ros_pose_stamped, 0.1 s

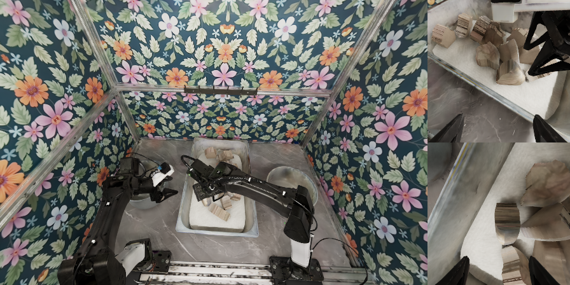R 237 77 178, 28 22 -93, 46 -88 -7, 62. L 237 217 219, 38 -73 -57, -87 -48 4, 72. Camera -118 34 865, 69 2 -72, 4 -100 1
right_pose: {position: {x: 0.2369, y: 0.0770, z: 0.1782}, orientation: {x: -0.956, y: -0.229, z: -0.166, w: 0.075}}
right_gripper: {position: 0.0616}
left_pose: {position: {x: 0.2368, y: 0.2171, z: 0.2193}, orientation: {x: 0.769, y: -0.441, z: 0.388, w: 0.251}}
left_gripper: {position: 0.0719}

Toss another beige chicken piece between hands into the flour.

right_pose: {position: {x: 0.2397, y: 0.0710, z: 0.1649}, orientation: {x: -0.959, y: -0.226, z: -0.164, w: 0.039}}
right_gripper: {position: 0.0626}
left_pose: {position: {x: 0.2368, y: 0.2172, z: 0.2192}, orientation: {x: 0.770, y: -0.441, z: 0.388, w: 0.251}}
left_gripper: {position: 0.0730}
